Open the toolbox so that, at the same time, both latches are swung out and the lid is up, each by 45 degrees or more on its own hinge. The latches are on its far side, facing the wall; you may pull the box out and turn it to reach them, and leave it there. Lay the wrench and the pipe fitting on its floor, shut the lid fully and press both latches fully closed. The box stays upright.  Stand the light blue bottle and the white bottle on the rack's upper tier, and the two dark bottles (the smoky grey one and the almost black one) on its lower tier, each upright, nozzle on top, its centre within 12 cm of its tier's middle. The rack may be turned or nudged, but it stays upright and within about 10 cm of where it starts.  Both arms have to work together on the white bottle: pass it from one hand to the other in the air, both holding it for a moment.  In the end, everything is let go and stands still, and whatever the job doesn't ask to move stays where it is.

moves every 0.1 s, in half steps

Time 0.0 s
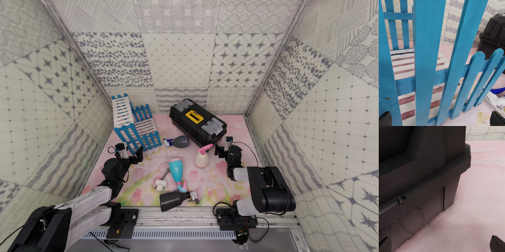C550 R562681358496541591600504502094 L422664345512519598599486491094

R500484492 L498490487
R500468483 L497478475
R502424460 L499452452496502501500
R504390442 L502440435489504500500
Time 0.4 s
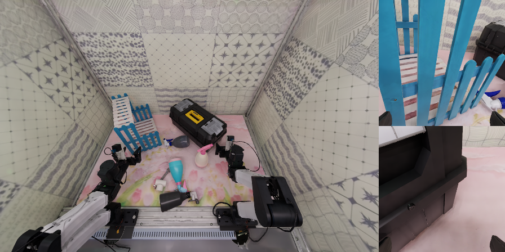C550 R563672355497538592600504502094 L422656341512514598599486490094

R505386438487502499500 L519442446468508505500
R504404445470504499500 L536454463446514509500
R499436455450506496500 L551478480427520518500
R495462453438506495500 L548490480418520524500
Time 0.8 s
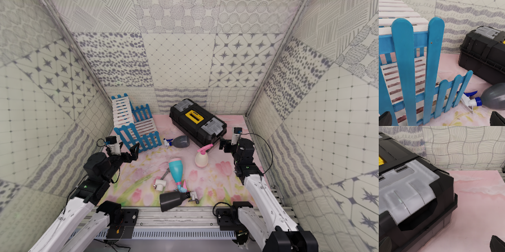C550 R563647351498539592600503501094 L428638337520527594598487483094

R481468439429500492500 L548488474418522529500
R469462428429496492500 L546476467421524532500
R454452413429486490500 L542466457430524535500
R444448400431478488500 L538464450433526538500
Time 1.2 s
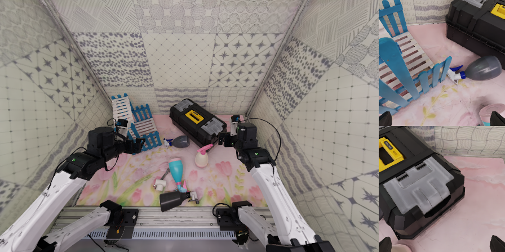C550 R555631346494560580600500508094 L439628338526560576596492473094

R442454393433472488500 L528468446442524536500
R445460390439470488500 L521474447448522533500
R463484403448474488500 L505494449458516529500
R475498417457480489500 L498502456469512523500
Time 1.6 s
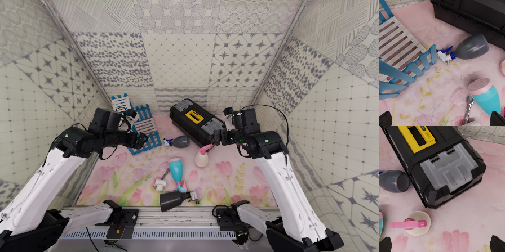C550 R546619336486575564598500522094 L445620334526577559593496464094

R491516438469488492500 L488510463478508517500
R497518458477492495500 L490510473486504511500
R501514470486496497500 L491506483492502509500
R498506482491496497500 L496504490496502507500
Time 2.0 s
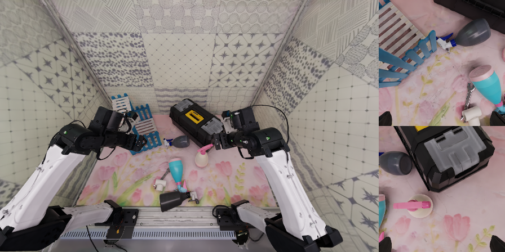C550 R545621331486582556597499524094 L444621331523582553593498463094

R497502486496496499500 L497500494
R497500489 L499498496
R497498492
R497496494
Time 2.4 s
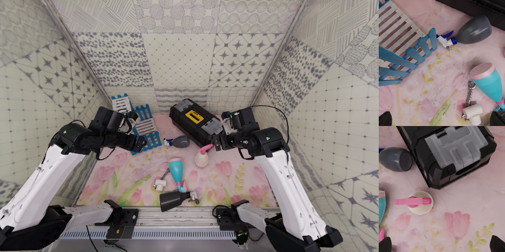C550 R545621329486583555597499525094 L443621330522583552593499462094

R499496496
hold
hold
hold
hold
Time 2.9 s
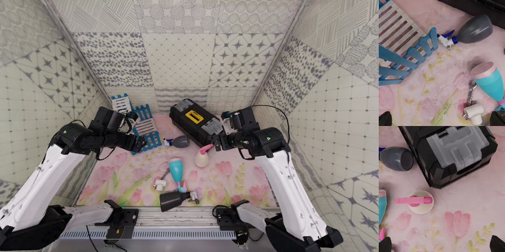C550 R545621329486583554597499526094 L443621330522583552592500462094

R497502503501490496460 L506504500500508503500
R496502504501482493460 L513510498499516507500
R489506511501458482476 L527524493495538520500
R486512517504440473500 L539538488493556530500
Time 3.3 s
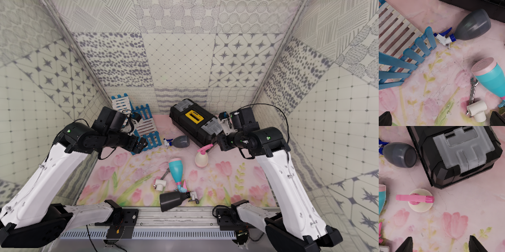C550 R544621329483583553592494538052 L446623330522584549588505452094

R480518523504420465500 L548550485491572538500
R480524523505410463500 L551556480491580541500
R479522524508404463500 L551560480489586540500
R478524520509400465500 L551560477489590540500
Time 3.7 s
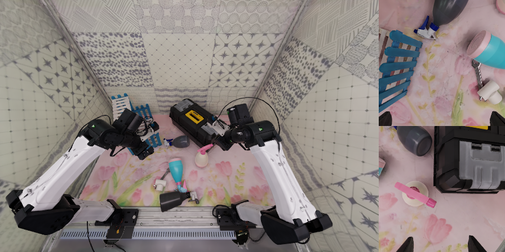C550 R541625333477586546566479572051 L454632328520591536560517422094

R478522517512398467500 L549560475489592540500
R478524517512396470500 L552560472489594537500
R478524517515396473500 L551558471489596534500
R478526517517394474500 L548558471489596531500
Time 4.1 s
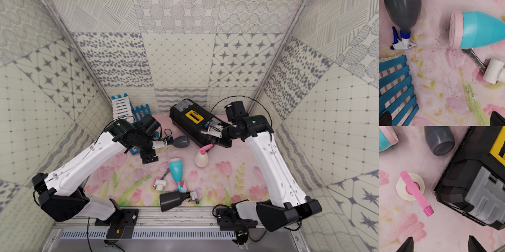C550 R538628337469587538520467592051 L462642325514596522515520403094

R479524513517402480500 L548558471489596528500
R480522512515408484500 L548558471488596527500
R485516507513428490500 L549558470488598524500
R489512503508446494500 L551558468488598524500
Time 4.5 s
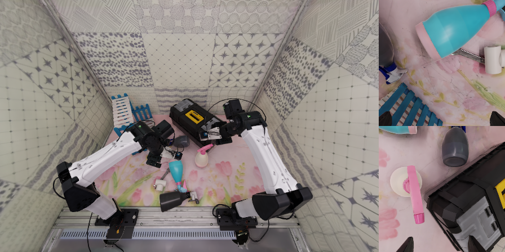C550 R535631340463588531478459589051 L471651322507599513465514407094

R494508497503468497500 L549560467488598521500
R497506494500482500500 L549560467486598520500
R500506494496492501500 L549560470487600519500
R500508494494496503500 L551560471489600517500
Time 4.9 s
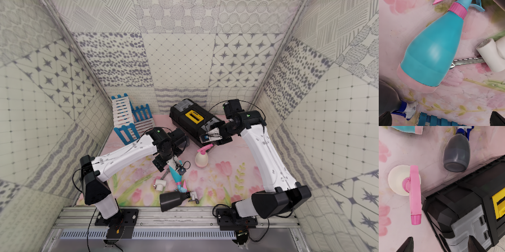C550 R534631340461587530468457584051 L479661318500600506424503435094

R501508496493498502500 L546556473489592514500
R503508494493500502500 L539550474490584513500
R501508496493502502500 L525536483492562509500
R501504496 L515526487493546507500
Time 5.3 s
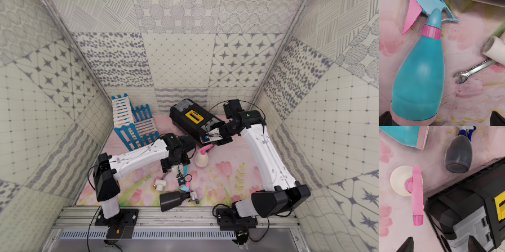C550 R534632339460587528468458585051 L486668315495600504405497469094

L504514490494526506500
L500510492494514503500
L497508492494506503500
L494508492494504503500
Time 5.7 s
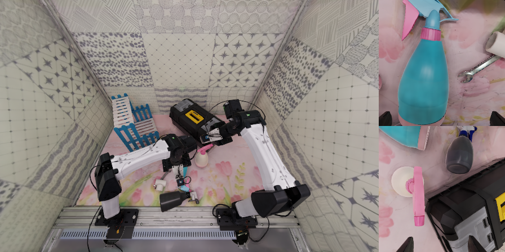C550 R534632339460587527468459585051 L487668315496600504403497477094

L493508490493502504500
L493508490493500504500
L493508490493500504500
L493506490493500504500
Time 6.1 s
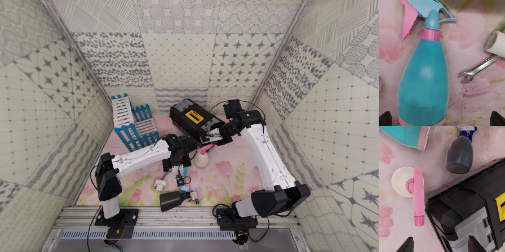C550 R534632339460587527468459585051 L487669315495600504402496478094

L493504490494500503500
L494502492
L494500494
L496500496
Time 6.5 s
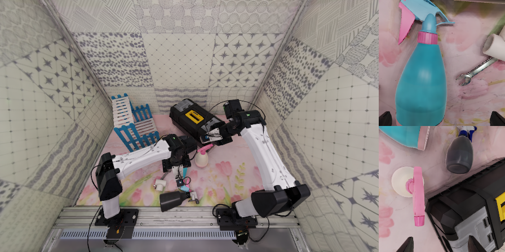C550 R534632339460587527468459585051 L486669314494600502403495478094

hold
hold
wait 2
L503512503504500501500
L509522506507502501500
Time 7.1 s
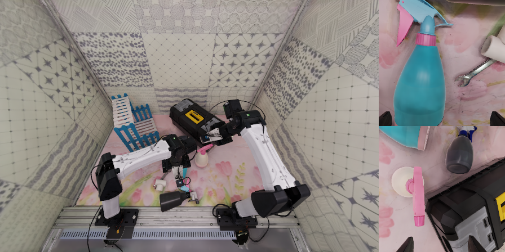C550 R534632339460587527468459586051 L486670314493600501403494479094

L523552514518506501500
L540576525530510498500
L544596532533512498500
L546602542532510495500
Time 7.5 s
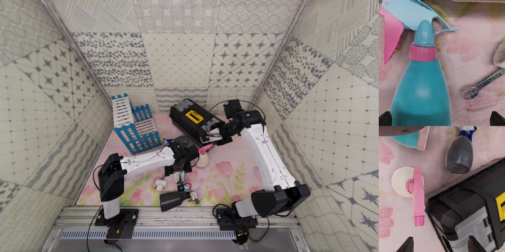C550 R534632339460587527468459585051 L488682313490599508402492483094

L537586545527504493500
L530568543520502491500
L526542536517502491500
L520528531513500493500
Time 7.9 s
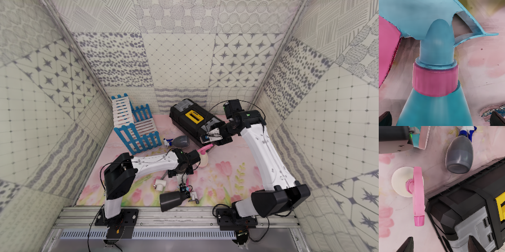C550 R534632339460587527468459585051 L490692316492599514401494485094

L516514524511500494500
L512510520508500497500
L507508515507500498500
L504508516507500498500
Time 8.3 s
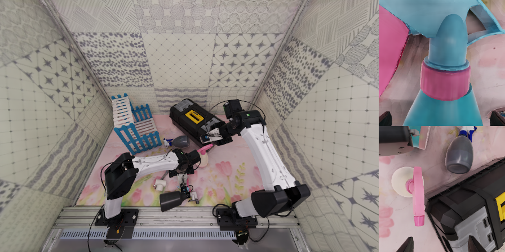C550 R534632339460587527468459585051 L492693317494599515401496485094

L504506516507500498460
L503506514507498498460
L504504513506498500460
L502504510506498500460
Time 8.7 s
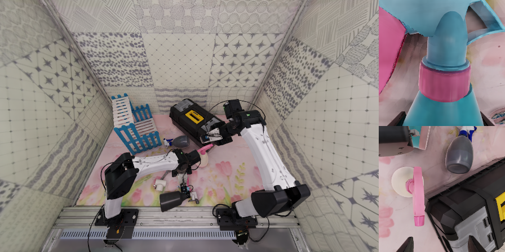C550 R534632339460587527468459585051 L492693318494598516401497486066

L502504510504498501460
L502504507503498500460
L500504506
L500504503
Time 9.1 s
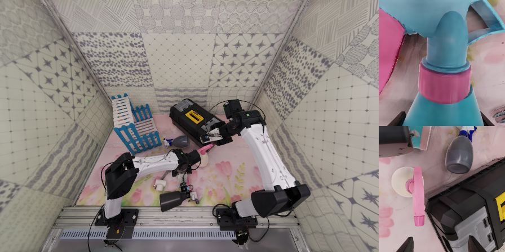C550 R534632339460587527468459585051 L492694318494598518401497485066

L503496503
L504488504
L514468508
L521448510
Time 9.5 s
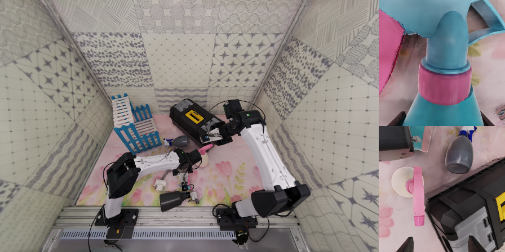C550 R534632339460587527468459585051 L494693320494598519401496485066

L524434510
L520424505
L507438498
L497456492496500504490
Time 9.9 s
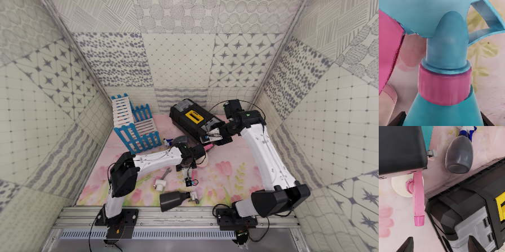C550 R534632339460587527468459585051 L499685323496598520401499485066

L493460473494492500490
L497454460497482494490
L499420429500460480490
L500386400501440467490
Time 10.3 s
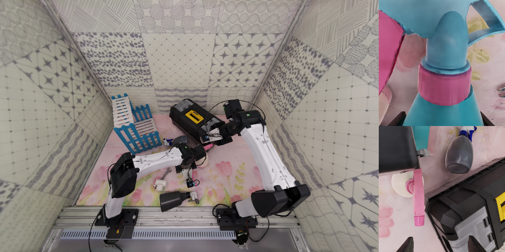C550 R534632339460587527468459585051 L498683319494598519403500474066

R497512500496500499500 L482350381499426455490
R494524497490500499500 L465330382497416446490
R484554493477500497500 L434330405489414442490
R477584486465502496500 L416338423482418441490
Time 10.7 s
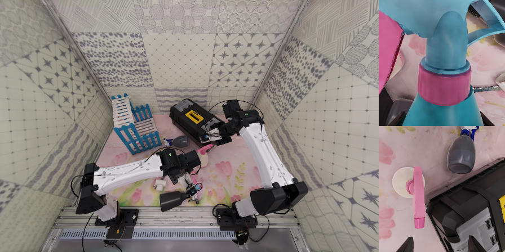C550 R534635340461589524469463587051 L493660304512597523422523442066

R471604481453502493500 L402344455479430438490
R470608476449502492500 L401344479481442434490
R474586478453502491500 L401346513489452431490
R481566476457502492500 L403348531501460431490
